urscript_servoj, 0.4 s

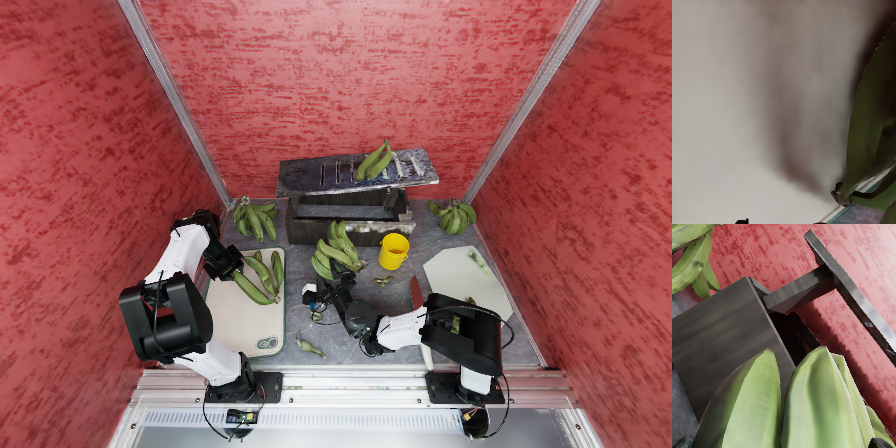R joints 68 112 43 73 41 -60, 280 83 176, 89 46 6, 19 -49 85, 73. L joints 18 97 78 -72 7 -28, 291 375 119, 1 -12 -99, 71 -69 9, 25. Camera -51 59 797, 63 -1 -77, 0 -100 1
servoj([1.1782, 1.9536, 0.7552, 1.2776, 0.7076, -1.0418]) # right
rq_move(50) # right
servoj([0.3152, 1.6997, 1.3621, -1.2519, 0.1246, -0.4902]) # left
rq_move(186) # left

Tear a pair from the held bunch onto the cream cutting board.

servoj([1.0982, 1.9015, 0.6798, 1.4005, 0.4020, -1.1505]) # right
rq_move(79) # right
servoj([0.3357, 1.5967, 1.1676, -1.2722, 0.1548, -0.3400]) # left
rq_move(216) # left
